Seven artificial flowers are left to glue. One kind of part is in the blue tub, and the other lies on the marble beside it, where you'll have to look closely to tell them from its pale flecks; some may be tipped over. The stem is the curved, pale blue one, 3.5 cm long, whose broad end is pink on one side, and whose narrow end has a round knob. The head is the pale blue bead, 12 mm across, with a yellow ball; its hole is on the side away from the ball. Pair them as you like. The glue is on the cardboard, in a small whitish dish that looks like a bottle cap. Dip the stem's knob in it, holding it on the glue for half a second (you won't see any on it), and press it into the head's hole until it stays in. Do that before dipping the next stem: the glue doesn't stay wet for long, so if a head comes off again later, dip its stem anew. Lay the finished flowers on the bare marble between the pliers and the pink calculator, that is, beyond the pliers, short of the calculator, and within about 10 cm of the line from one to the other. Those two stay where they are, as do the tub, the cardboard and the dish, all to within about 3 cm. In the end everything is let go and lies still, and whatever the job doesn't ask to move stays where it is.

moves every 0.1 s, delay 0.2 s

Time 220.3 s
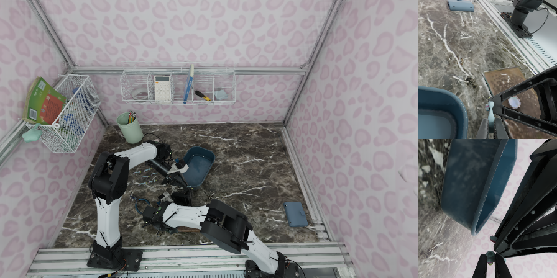C550 R482702342536533587483410541010 L477702345578543454461474411008

R499494501 L500504500
R499494501 L499504500
R499494501 L499504500
R499494501 L499504500
R499494501 L499503500
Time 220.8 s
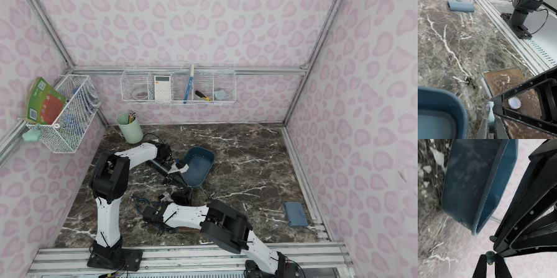C550 R482702342536533587483410541010 L477703345578542454462474411008

R499494501 L500503500
R499494501 L500503499
R499495501 L499503500
R499495501 L499503500
R499496501 L499504500
R500497501 L499504499
R500497500 L499505499
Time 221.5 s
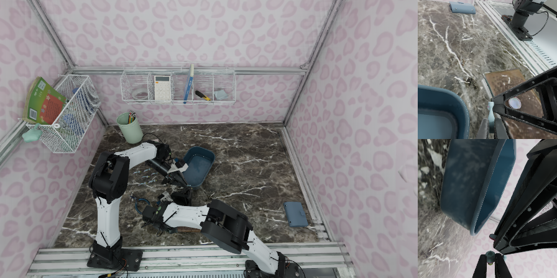C550 R481701342535533587484410541010 L477702346579541454462473411008

R500498500 L499505499
L499506499
L498506499
R503498500 L497506499
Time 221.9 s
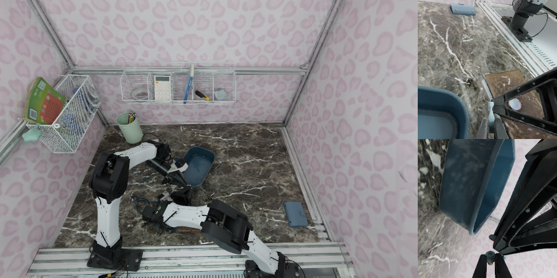C550 R481701342535533587484410541010 L477702346579540454462473411008

R505497499 L497506500
R508497498 L497506500
R510498497 L497508499502501503493
R510501498 L498509497501502503493
R508505498 L498509496501502504493
R506506498 L498509496501502504493
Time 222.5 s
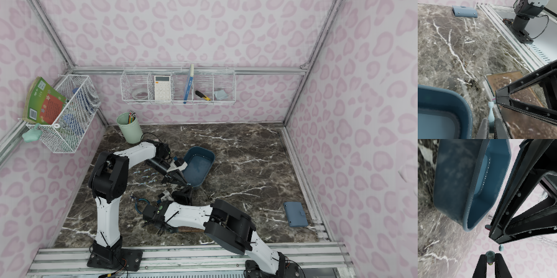C550 R483698342535533588486410540010 L477701347580539455463474411008

R505507498 L498509496501502504493
R504507499 L498509496501502504493
R504510498498500497491 L499506495
R505524496493500496491 L502497497
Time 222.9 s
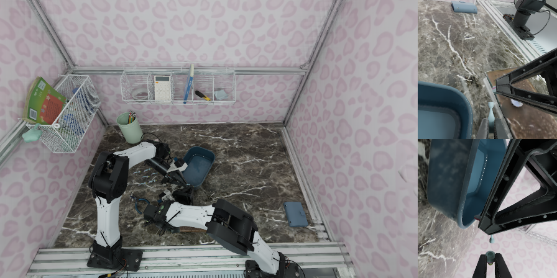C550 R483694343534528590488407534010 L476705346577544454462473411008

R505533495490500494491 L503492499500499497493
R505534495489500494491 L502491500500498496493
R504532494490500495491 L502491500500498497493
R503529495491500496491 L503490501500498497493
